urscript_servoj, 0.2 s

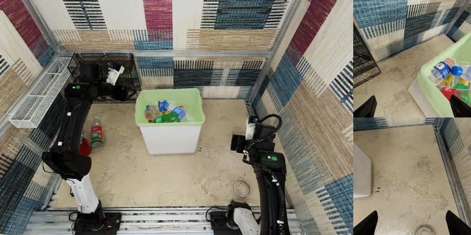R joints -9 54 65 -55 -2 -2, 267 -345 261, 69 -10 -72, -14 -99 0, 89. L joints -4 112 132 -60 32 11, 490 177 359, 60 -57 -56, -58 -80 18, 92. Camera -107 -49 914, 61 -1 -79, -1 -100 0
servoj([-0.1597, 0.9442, 1.1327, -0.9633, -0.0262, -0.0271]) # right
rq_move(10) # right
servoj([-0.0758, 1.9508, 2.3096, -1.0478, 0.5569, 0.1914]) # left
rq_move(3) # left

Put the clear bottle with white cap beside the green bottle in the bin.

rq_move(7) # right
servoj([0.0199, 1.9541, 2.3154, -1.2541, 0.4074, 0.0577]) # left
